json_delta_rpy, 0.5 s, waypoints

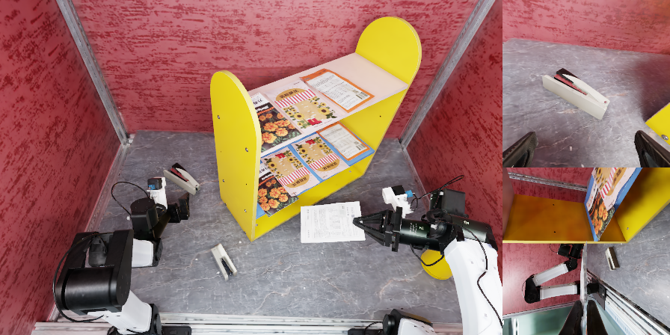R 213 -202 256, 37 88 -31, -1 -33 -94, 4. L 388 305 94, 94 -13 -32, -8 -99 15, 88. Camera -133 64 871, 64 -1 -77, 1 -100 2

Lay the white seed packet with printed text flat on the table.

{"right": {"position": {"x": -27.1, "y": 38.8, "z": -148.2}, "rotation": {"roll": -3.9, "pitch": 9.2, "yaw": 12.9}, "grip": 0.00}, "left": {"position": {"x": 0.1, "y": 0.0, "z": 0.2}}}
